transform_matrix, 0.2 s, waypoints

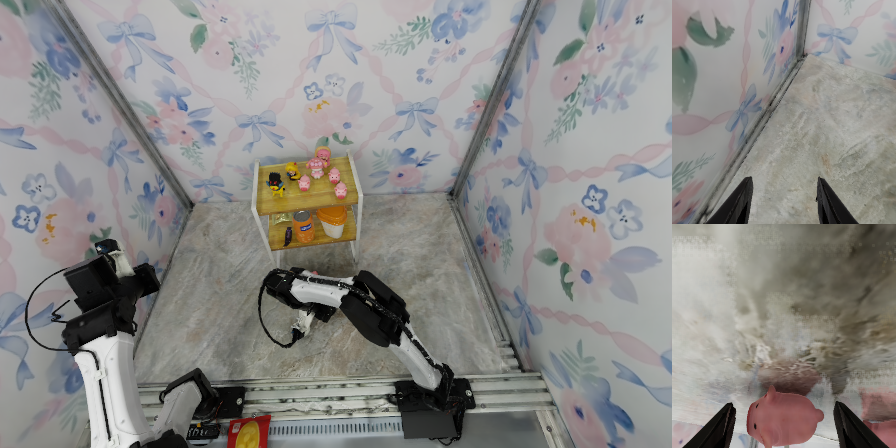R 258 -13 22, 26 -33 -91, 61 78 -12, 69. L 253 432 281, 74 34 -58, 42 -91 1, 48. Camera -100 -71 892, 62 1 -78, -3 -100 -3
right matrix: -0.751 0.609 0.256 0.258 0.524 0.785 -0.332 -0.013 -0.403 -0.115 -0.908 0.022; gripper: 0.069
left matrix: 0.524 0.417 0.743 0.253 0.245 -0.909 0.337 0.432 0.816 0.005 -0.578 0.281; gripper: 0.048

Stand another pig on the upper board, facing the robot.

right matrix: -0.748 0.614 0.253 0.259 0.527 0.780 -0.336 -0.014 -0.403 -0.118 -0.907 0.020
left matrix: 0.523 0.417 0.743 0.253 0.245 -0.909 0.337 0.432 0.816 0.005 -0.578 0.281; gripper: 0.049
